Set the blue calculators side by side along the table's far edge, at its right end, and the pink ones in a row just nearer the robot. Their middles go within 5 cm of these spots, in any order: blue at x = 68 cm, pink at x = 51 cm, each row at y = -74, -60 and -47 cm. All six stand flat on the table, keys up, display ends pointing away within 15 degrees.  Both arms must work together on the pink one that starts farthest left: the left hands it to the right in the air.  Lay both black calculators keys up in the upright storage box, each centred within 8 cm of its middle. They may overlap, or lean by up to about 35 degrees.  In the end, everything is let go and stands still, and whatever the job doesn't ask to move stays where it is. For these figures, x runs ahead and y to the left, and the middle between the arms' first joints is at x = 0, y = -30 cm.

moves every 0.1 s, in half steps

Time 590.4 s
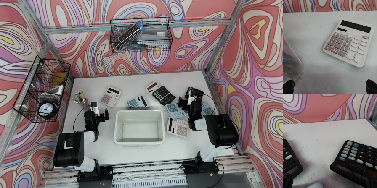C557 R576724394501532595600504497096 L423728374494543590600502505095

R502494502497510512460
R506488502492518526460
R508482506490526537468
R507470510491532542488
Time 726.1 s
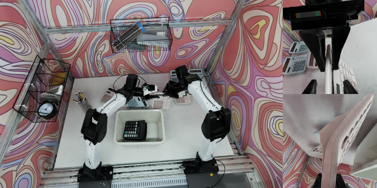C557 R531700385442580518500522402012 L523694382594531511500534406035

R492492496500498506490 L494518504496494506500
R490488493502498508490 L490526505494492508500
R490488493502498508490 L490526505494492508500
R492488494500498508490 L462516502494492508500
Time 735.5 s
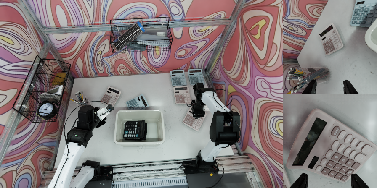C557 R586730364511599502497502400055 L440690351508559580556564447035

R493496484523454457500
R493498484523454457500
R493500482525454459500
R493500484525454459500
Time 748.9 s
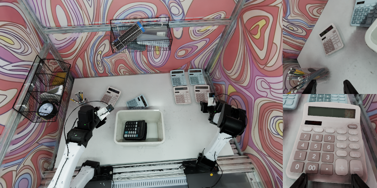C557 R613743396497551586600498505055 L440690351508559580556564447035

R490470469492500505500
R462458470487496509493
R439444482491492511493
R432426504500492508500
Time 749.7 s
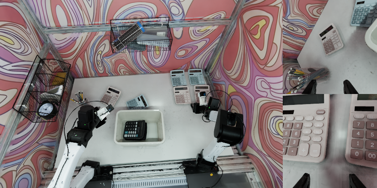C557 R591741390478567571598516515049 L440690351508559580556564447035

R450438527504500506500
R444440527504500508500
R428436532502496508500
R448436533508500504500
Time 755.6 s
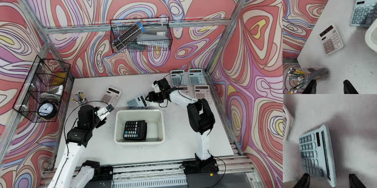C557 R509730394441576526581556518049 L440690351508559580556564447035

R492514500500500500505
R482524501502500502505
R476530507
R467536510504500502500
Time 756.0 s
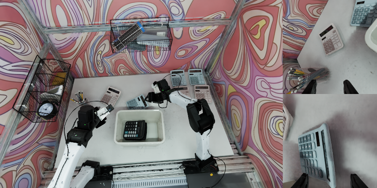C557 R508731394441576527580556519053 L440690351508559580556564447035

R465542514
R465550516
R467550516
R467542518
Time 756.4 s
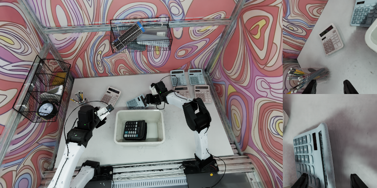C557 R505736394441576526581556520053 L440690351508559580556564447036

R467530522
R466524524
R473518520
R479514517
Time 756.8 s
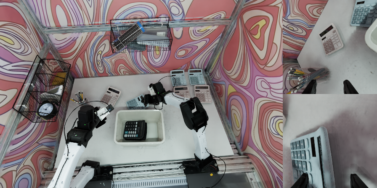C557 R502739395441576527581556520053 L440690351508559580556564447036

R483512513
R485510513
R485510511
R485512511
R488510507500502502460
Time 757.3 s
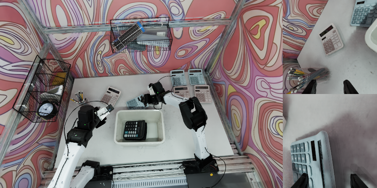C557 R501740397441576527581556519044 L440690351508559580556564447036

R492508504500500502460
R496502502500500500465
R508512498496502496482
R516522493493504492485
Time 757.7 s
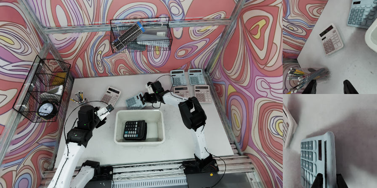C557 R497737398436571529577560523014 L440690351508559580556564447036

R521530489491504489486
R521530489491504489486
R519528489493504490486
R519506491493504492490
R519486491493504492490
R519452489495500490490
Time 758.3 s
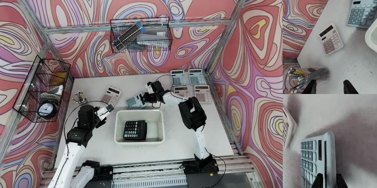C557 R497736398437572528577560522014 L440690351508559580556564447036

R519422485497496488490
R517428487501494490490
R511438489504494494490
R500448492506492502490
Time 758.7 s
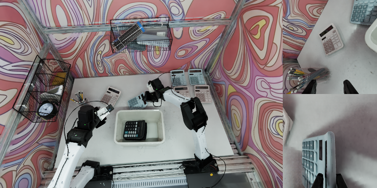C557 R500733397443578525582554518013 L440690351508559580556564447036

R494450498508492506490
R494450500508492506490
R492450500510492507490
R490452501509494509490
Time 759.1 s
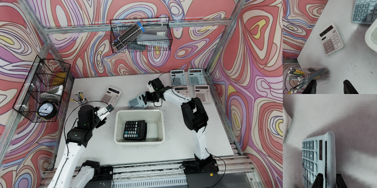C557 R502733395445580524583552519013 L440690351508559580556564447036

R488458505509494511490
R483462509509496513490
R481464513509496513490
R481464513509498513490
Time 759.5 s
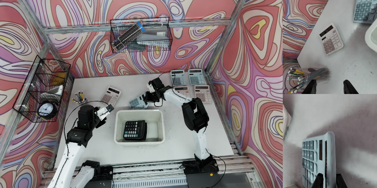C557 R502732395445580524583552520013 L440690351508559580556564447036

R483468513509498513490
R485472513507498510490
R487480509505500508490
R494492508
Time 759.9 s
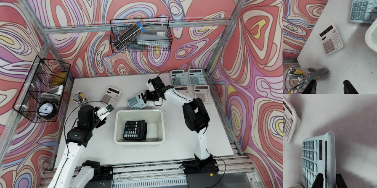C557 R500728396441577525581554523013 L440690351508559580556564447036

R498496506
hold
hold
hold
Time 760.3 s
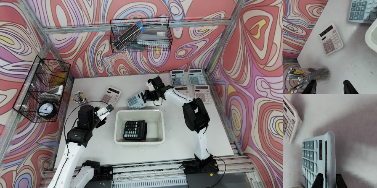C557 R500728396441576526580555523013 L440690351508559580556564447036

R516484499506488492490
R530468496513476485490
R549460493519464479490
R563458488522458475490
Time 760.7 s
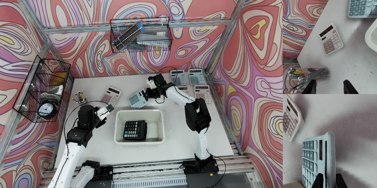C557 R503722398441577527580549534013 L440690351508559580556564447036

R571466480522454473490
R574476474520450471490
R574484468516448471490
R574486464516446471490
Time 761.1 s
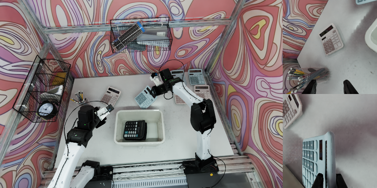C557 R514715399445579526576535555013 L440690351508559580556564447036

R575488458514446471490
R575488452514444473490
R573490448510442475490
R572494444508442474490
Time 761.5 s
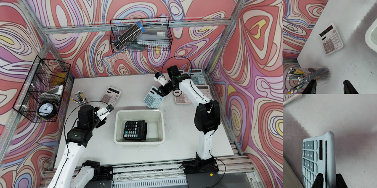C557 R526710396449583522564519574013 L440690351508559580556564447036

R568500440505440476490
R562506432501440476490
R557510427497438478490
R553512423495438480490
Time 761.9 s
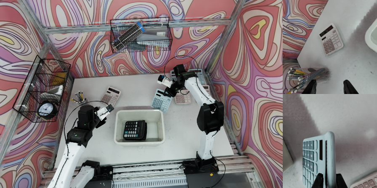C557 R536709391453587515545508589013 L440690351508559580556564447036

R547518419491438481490
R545524415487438483490
R537528412483438485490
R534530410479438485490
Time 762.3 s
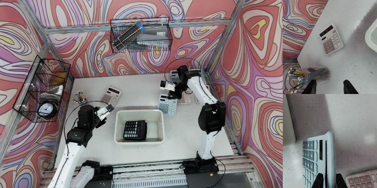C557 R541710384456590505520504598013 L440690351508559580556564447036

R528540408475440486490
R526548405469440486490
R522562405465442484490
R518576403459444483490
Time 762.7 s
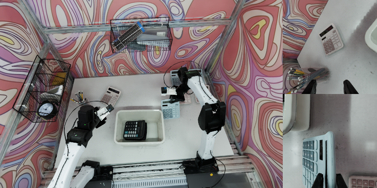C557 R543711377459591493494505600013 L440690351508559580556564447036

R517582427461460486490
R513582445465472486490
R511580459467482488490
R510580467469488488490
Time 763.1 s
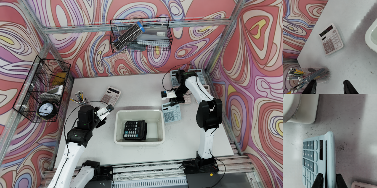C557 R544718376463592485484510598013 L440690351508559580556564447036

R508580474471490490490
R507578480473492490490
R507574484475492490490
R509572487477492491490
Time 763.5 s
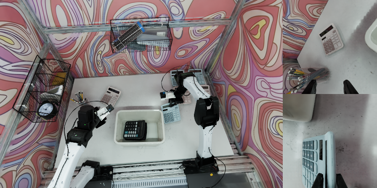C557 R543723378463591481483513598013 L440690351508559580556564447036

R509570485479492491490
R509578487479492491490
R509586489481492491490
R508592493481492491490
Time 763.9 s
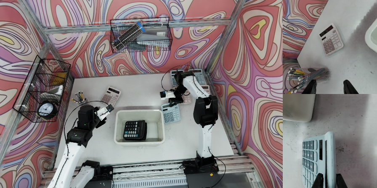C557 R544724378463590480484515597013 L440690351508559580556564447036

R507590490483492491490
R506594492485490489490
R506598492485490489490
R506604494487490489490
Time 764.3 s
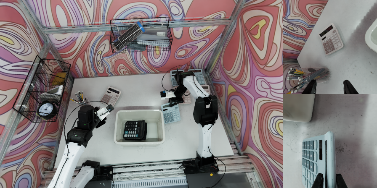C557 R544724378462590479484516597013 L440690351508559580556564447036

R506608498487490489490
R506612498487488487490
R504612498487488487490
R506608498489488485490
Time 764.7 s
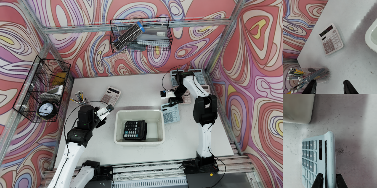C557 R543725379459589478485518597013 L440690351508559580556564447036

R508606496489488485490
R508606496491488483529
R508606496491486483529
R509600489487488485522
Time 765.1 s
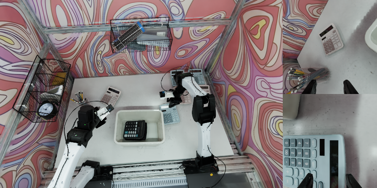C557 R543732384462591482483513598041 L440690351508559580556564447036

R510570465479490487500
R510540461479492491500
R508520466482496493500
R506510472486498495500
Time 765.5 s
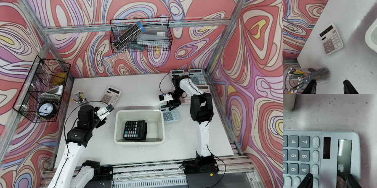C557 R544738382466591477480517597041 L440690351508559580556564447036

R505506476488500497500
R503504484492500498500
R503502490
R500502496
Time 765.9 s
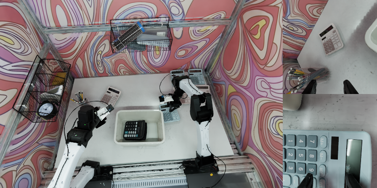C557 R544738379468591473480522596041 L440690351508559580556564447036

hold
hold
hold
hold
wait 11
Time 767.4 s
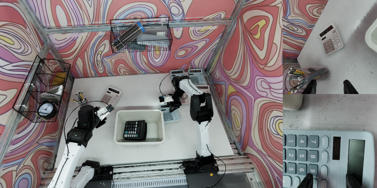C557 R544739379468591472480522595041 L440690351508559580556564447036

hold
hold
R507480518
R516462533
R516454535504510496500
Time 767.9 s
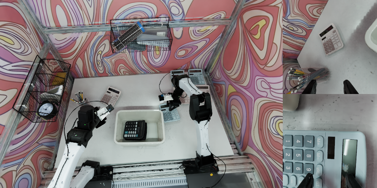C557 R544737382468591473480521596041 L440690351508559580556564447036

R519448523506520492500
R520456495509534487500
R519454485515544483500
R513446479523548483500
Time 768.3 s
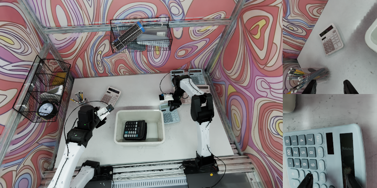C557 R546736379470593477495523597041 L440690351508559580556564447036

R507442488531552486500
R501446486535552488515
R499452482535554490515
R501456480534556494508
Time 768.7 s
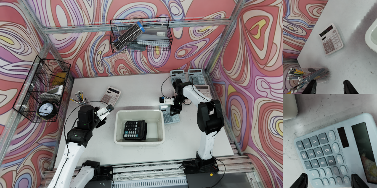C557 R547733370475596492519513597055 L440690351508559580556564447036

R503456480536556496500
R503460480536556498500
R505462478538556500500
R505468480538558504500
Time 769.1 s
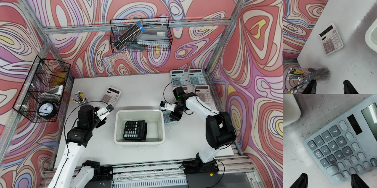C557 R547732360479597508542501591055 L440690351508559580556564447036

R507470480540558506500
R507474486540558508500
R505474490541556511500
R504476496541556515500
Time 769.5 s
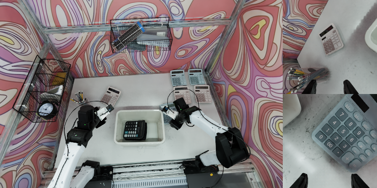C557 R549733351483595525562491578055 L440690351508559580556564447036

R506478498543556517500
R506478506543556519500
R503478510545556523500
R501476518545554525500
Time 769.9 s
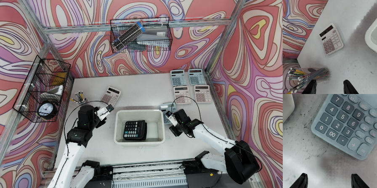C557 R550737345486590540578485561055 L440690351508559580556564447036

R501474520546554529500
R498472528546554533500
R496470530548552535500
R492470534548552539500
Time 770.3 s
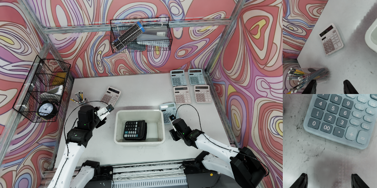C557 R551740342488584553588485545055 L440690351508559580556564447036

R488470535548550541500
R486480539546546541500
R485484541542538539500
R485486543538532534500
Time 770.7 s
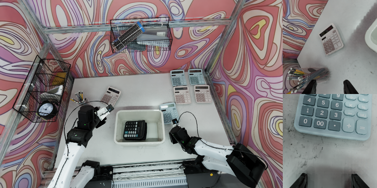C557 R551746342490574566596490526055 L440690351508559580556564447036

R483470543532524530500
R488476535525518522500
R492482526519512515500
R493488524515510513500
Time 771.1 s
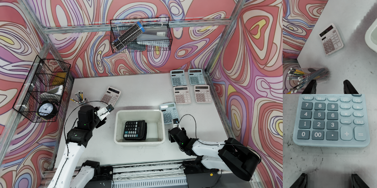C557 R549746345489568573598496519055 L440690351508559580556564447036

R495486518511506509500
R499492514510506507500
R502498508508504504500
R502504508506504502500
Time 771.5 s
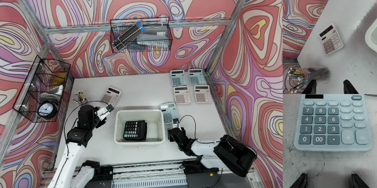C557 R548746346487565575599499517055 L440690351508559580556564447036

R504508506
R506508502
R508508498
R510508495
